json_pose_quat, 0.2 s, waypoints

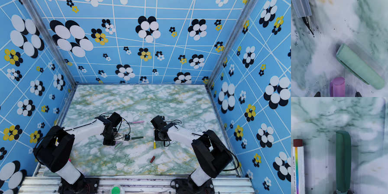R 273 -150 19, 32 -1 -95, 1 -100 1, 10. L 237 162 20, 1 0 -100, -100 4 -1, 42. Camera -100 -45 895, 62 0 -78, 1 -100 0
{"right": {"position": [0.273, -0.150, 0.019], "rotation": [0.004, 0.987, 0.004, 0.161], "gripper": 0.010}, "left": {"position": [0.237, 0.162, 0.020], "rotation": [0.005, -0.694, 0.720, -0.005], "gripper": 0.042}}

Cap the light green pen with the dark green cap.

{"right": {"position": [0.273, -0.150, 0.017], "rotation": [0.002, 0.987, 0.005, 0.161], "gripper": 0.000}, "left": {"position": [0.237, 0.162, 0.006], "rotation": [0.004, -0.697, 0.717, 0.001], "gripper": 0.041}}
